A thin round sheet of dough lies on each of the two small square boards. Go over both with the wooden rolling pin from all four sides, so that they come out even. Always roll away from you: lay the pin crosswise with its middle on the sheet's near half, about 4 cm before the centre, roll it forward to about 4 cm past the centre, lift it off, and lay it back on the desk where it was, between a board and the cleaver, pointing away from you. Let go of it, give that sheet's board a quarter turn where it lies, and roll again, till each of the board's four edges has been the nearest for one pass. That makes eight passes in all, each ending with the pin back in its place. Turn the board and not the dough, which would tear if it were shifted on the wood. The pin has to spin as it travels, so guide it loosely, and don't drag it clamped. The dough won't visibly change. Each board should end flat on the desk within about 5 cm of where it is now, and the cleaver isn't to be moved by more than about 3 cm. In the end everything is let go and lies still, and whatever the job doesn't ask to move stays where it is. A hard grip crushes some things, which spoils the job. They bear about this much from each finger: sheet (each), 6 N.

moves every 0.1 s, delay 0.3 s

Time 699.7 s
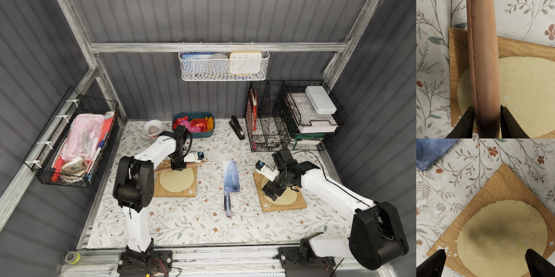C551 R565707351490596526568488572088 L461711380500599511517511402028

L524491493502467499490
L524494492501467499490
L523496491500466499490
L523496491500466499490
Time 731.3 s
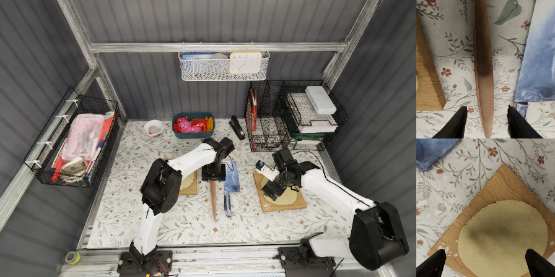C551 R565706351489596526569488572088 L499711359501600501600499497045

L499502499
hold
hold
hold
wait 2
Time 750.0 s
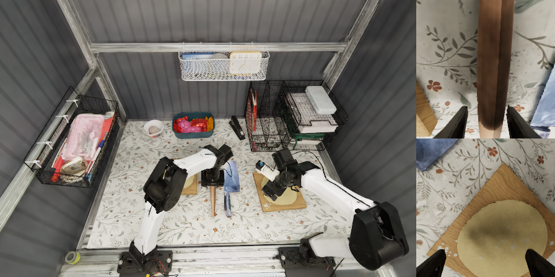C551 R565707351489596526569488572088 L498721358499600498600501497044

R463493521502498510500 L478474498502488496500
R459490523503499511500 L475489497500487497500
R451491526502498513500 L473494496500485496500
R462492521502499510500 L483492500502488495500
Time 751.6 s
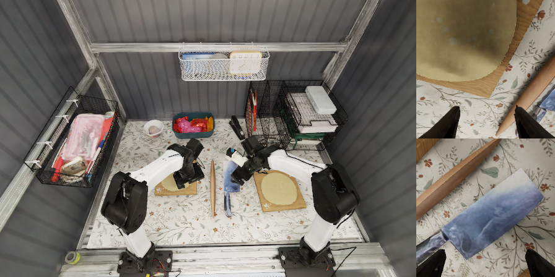C551 R529709368462591518562511578088 L475706355508599509591489540065

R458493516500498511500 L487493505505489493510
R457492517500497512500 L486494505505488493510
R449492522500497514500 L480496503505486492506
R459493516500497511500 L486494504505489494500
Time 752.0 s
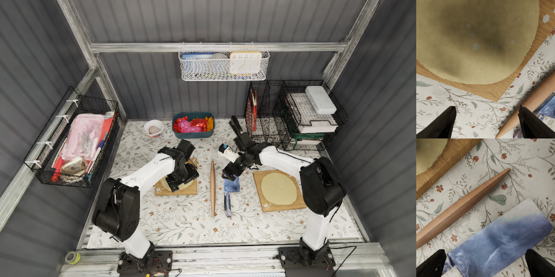C551 R518710373454588516559516579088 L469706354510599513585485550074

R459493514500497511500 L487493505505489493507
R456492516500497512500 L486494505505488493506
R448492520500496513500 L479495504505485493500
R459494514500497511500 L485494504505489494500
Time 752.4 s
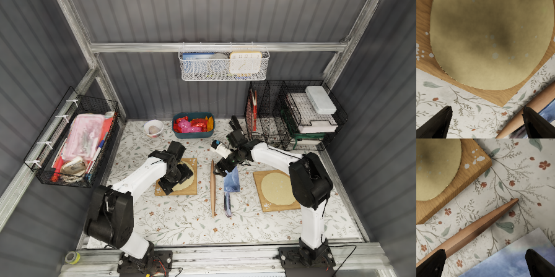C551 R508710378447583514556522580088 L463706353512598516577481560083

R459495513500497511500 L486496505505490494500
R458494513499497512500 L485498505505489493500
R449493520500496513500 L479500504505486493500
R459495514500496511500 L486498505505490494500
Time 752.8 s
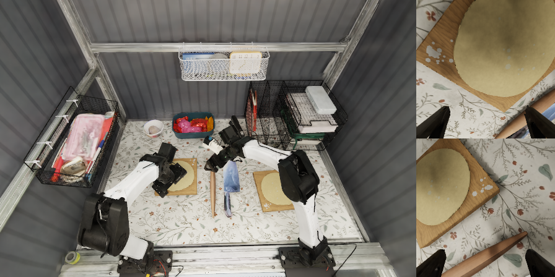C551 R497710383440579512552527581088 L457706353513597520568476569087

R461497510499496510500 L488499506506491494500
R465497508499497510500 L490501507506491494500
R463496511499497510500 L487503505505491495500
R466497508499497509500 L489502506505492495500
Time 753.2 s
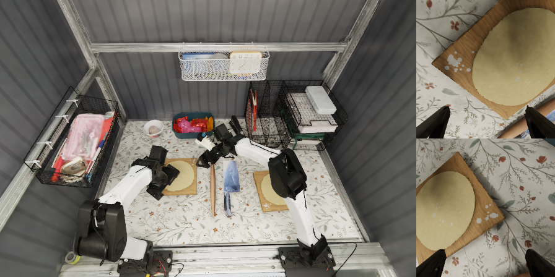C551 R486710388433573510548532582088 L451708352514596524558473577087

R470497506499497508500 L492500508506493496500
R477498502499497506500 L494498508506495496500
R480498501499497506500 L496497508505496496500
R481499501499498505500 L496497508505496496500
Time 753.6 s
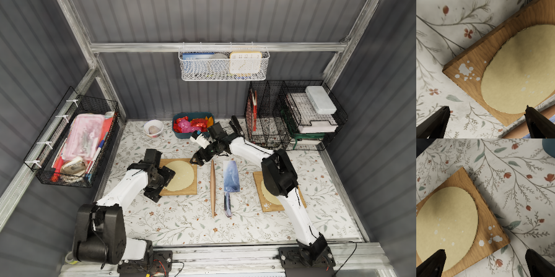C551 R478710392428569509544536582088 L447710352514596526551471581087

R481499501499498505500 L496498507505496497500
R481500501499498504500 L496498505504496497500
R481500500499497504500 L496497506504497497500
R483500499499497504500 L496497506505497497500
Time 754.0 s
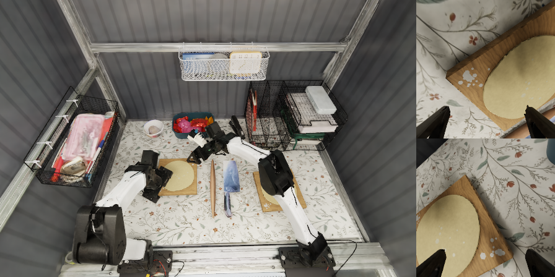C551 R475710394425566508542538583088 L445711352514595528546469583087

R486501497499498503500 L497497506504498497500
R489501496499498503500 L499496505504499498500
R490500496 L500495507504499498500
R490500497 L501495507504499498500
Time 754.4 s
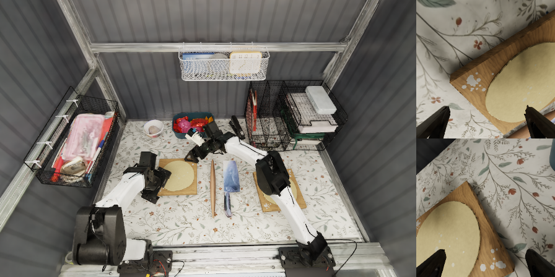C551 R472710396424564507540538583088 L443712352514595529544468584087

R491500497 L501495506504500498500
R491500497 L501495505503500498500
R491500498 L500496504503500498500
R493498500 L500497503
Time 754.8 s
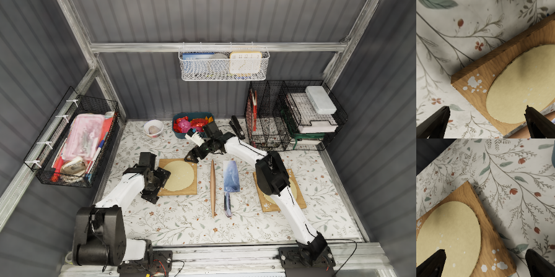C551 R471710395423564507540539583088 L443712352514594530543467584087

R496497501 L500498502
R499496502
R500497502
R501498502
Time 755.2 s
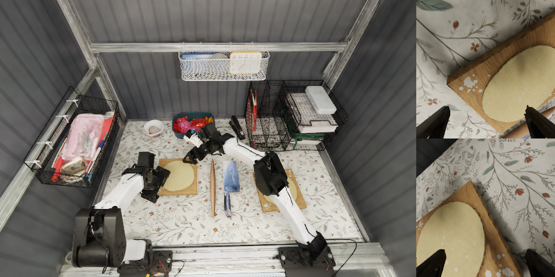C551 R469711394423563505538541583088 L443711353515593532542464584087

R501499501
R501499501
hold
R501499501
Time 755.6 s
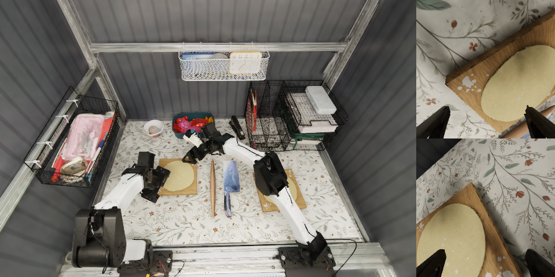C551 R469711394422562505538540583088 L443711354516593533542464583087

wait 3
R501503500 L500504500
R500507499 L501508501
R500511498501501499500 L501511501
R500515496 L501513502
R501519495 L502515502
R500517495 L502516503
R499516495 L502516503
R499517494 L503516503
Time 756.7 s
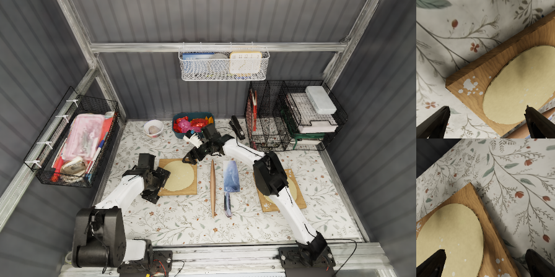C551 R469713394422562506538540584088 L443713353516593533542463583087

R499515495 L503513502
R500510493499500497500 L502508506
R500508490498500496500 L502504510500500500500
R501509486496499495500 L502502513501500500500
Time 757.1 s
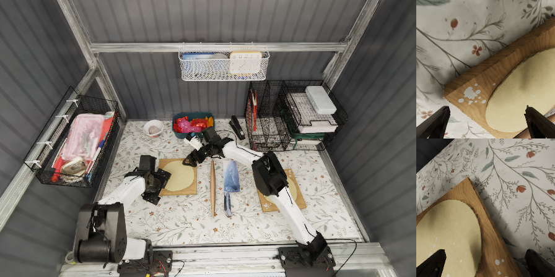C551 R468716393421562506538540583088 L443717354516593533542463583087

R501509483494498495500 L501499517
R502509481493498494500 L501496520503500500500
R502507484494498495500 L501495519503500500500
R503507481493499493500 L500495518504501500500
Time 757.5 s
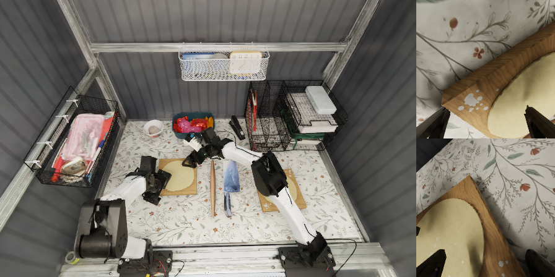C551 R468717392422562504537541583088 L443719354516593533542464583087

R504508478492499490500 L498494520505502501500
R505509475491500488500 L497493522506502501500
R505510473491501487500 L496492524507503501500
R505511471491501487500 L496491526508504501500
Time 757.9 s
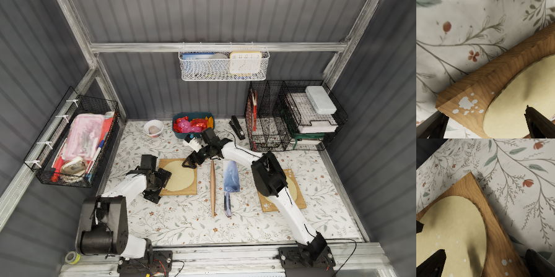C551 R468717391423564503538541583088 L443719356516593532542464584087

R506511469490501486500 L495491528508504501500
R506510467489501486500 L494491529509504501500
R507510466488501486500 L494490529509505501500
R508511465488502486500 L496490529509505501500
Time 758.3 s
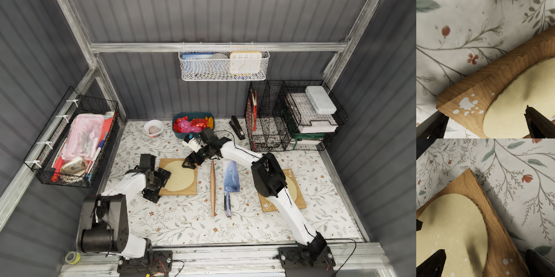C551 R469717390427568505542539582088 L442719356517594531542465583087

R508511465488502486500 L496490529509505501500
R508511464488502486500 L496490528509505501500
R509510462488502486500 L496490528509505501500
R509510461487502487500 L497491529509506501500
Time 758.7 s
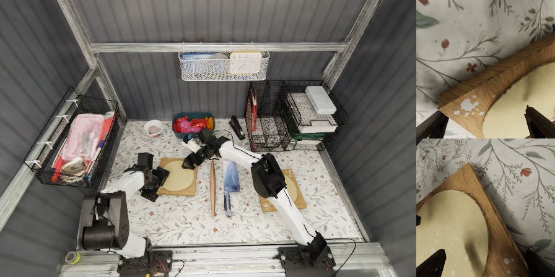C551 R469717389431573506547538580088 L440719357517594531544465583087

R510510461487502487500 L497491529509506501500
R509510461487502488500 L498491528509506500500
R509510460487501488500 L498491528509506500500
R509510459486501488500 L499491528509505500500
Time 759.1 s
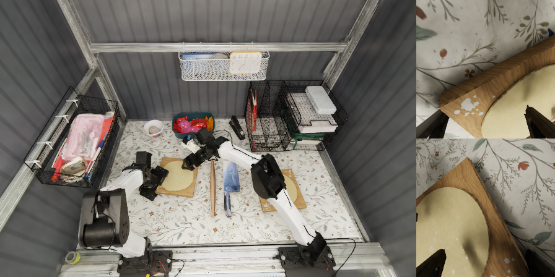C551 R470717388436576508552536577088 L439719359517594530547465581087

R509510459486501488500 L499491528508506500500
R509510458485501489500 L500491528508506499500
R509510457485501489500 L500492528508506499500
R508510457485501490500 L500492528509506499500
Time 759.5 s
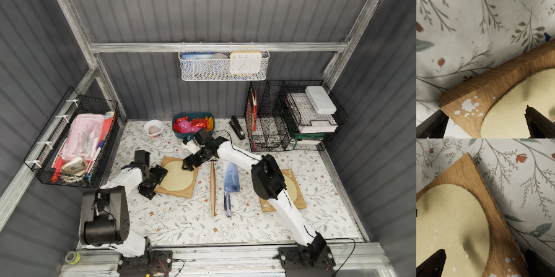C551 R471717387439579509557535575088 L438719360518594530549465580087

R507510457485501490500 L501492528509506499500
R507510456485501490500 L501493528509506499500
R507510456486500490500 L501493528508506499500
R506510455486500491500 L501493529509506499500
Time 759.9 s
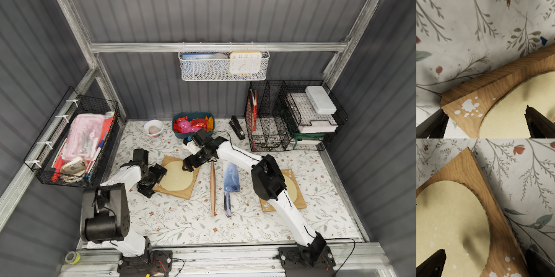C551 R472717385442581509561535571088 L436719361518594529552466578087

R506510455486500491500 L502492529509506499500
R505510455486500492500 L502492529509506499500
R504509456486499492500 L503492529509506499500
R503509456486499492500 L503493529509506499500
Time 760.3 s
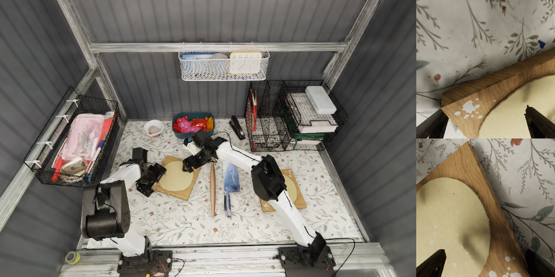C551 R472717383445583509565535568088 L435719362519594529554466577087

R502509456486499493500 L503493528509506499500
R502508455486499493500 L503493529509506499500
R502508454486499493500 L503493530509506499500
R501508454486499493500 L503493530510507499500
